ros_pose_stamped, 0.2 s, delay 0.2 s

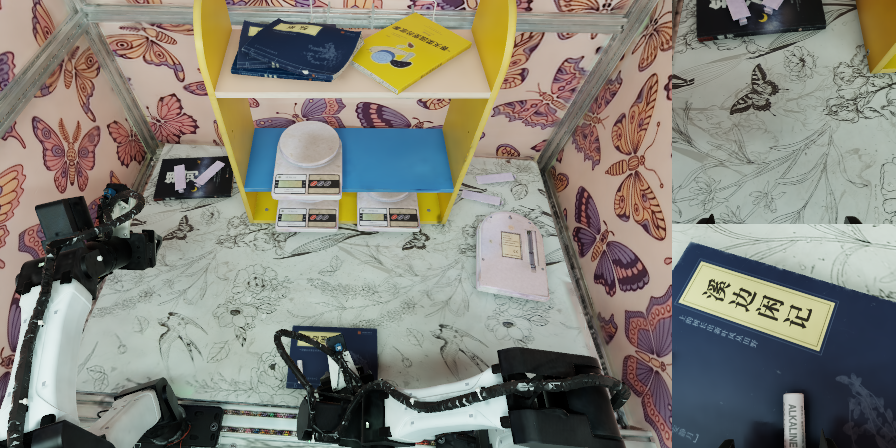R 104 -14 34, 64 26 -72, 35 -93 -3, 36. L 289 374 200, 69 0 -72, 1 -100 0, 60. Camera -98 -27 848, 57 4 -82, 6 -100 -1
right_pose: {position: {x: 0.1044, y: -0.0142, z: 0.0341}, orientation: {x: -0.914, y: -0.162, z: -0.362, w: 0.079}}
right_gripper: {position: 0.0365}
left_pose: {position: {x: 0.2891, y: 0.3741, z: 0.2004}, orientation: {x: 0.927, y: 0.004, z: 0.374, w: 0.000}}
left_gripper: {position: 0.0597}

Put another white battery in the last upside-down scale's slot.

right_pose: {position: {x: 0.1051, y: -0.0218, z: 0.0255}, orientation: {x: -0.914, y: -0.173, z: -0.362, w: 0.066}}
right_gripper: {position: 0.0362}
left_pose: {position: {x: 0.2892, y: 0.3741, z: 0.2004}, orientation: {x: 0.927, y: 0.003, z: 0.374, w: 0.000}}
left_gripper: {position: 0.0604}
